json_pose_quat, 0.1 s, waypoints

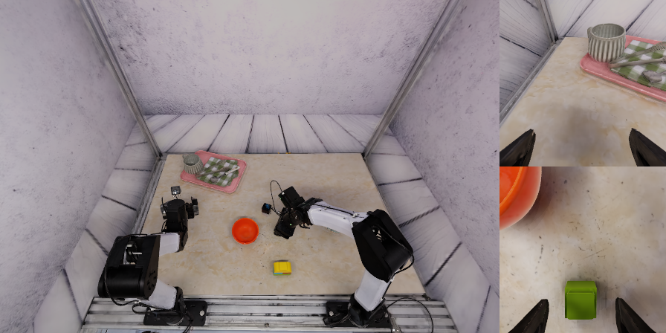R 303 -66 39, 16 33 -93, 91 -42 1, 59. L 386 351 97, 87 26 -42, 25 -96 -8, 88. Camera -95 51 895, 65 1 -76, 1 -100 0
{"right": {"position": [0.303, -0.066, 0.039], "rotation": [0.098, -0.827, -0.529, -0.160], "gripper": 0.059}, "left": {"position": [0.386, 0.351, 0.097], "rotation": [0.102, -0.839, -0.085, -0.528], "gripper": 0.088}}

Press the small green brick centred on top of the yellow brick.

{"right": {"position": [0.304, -0.064, 0.029], "rotation": [0.099, -0.825, -0.531, -0.168], "gripper": 0.060}, "left": {"rotation": [0.103, -0.838, -0.085, -0.528]}}
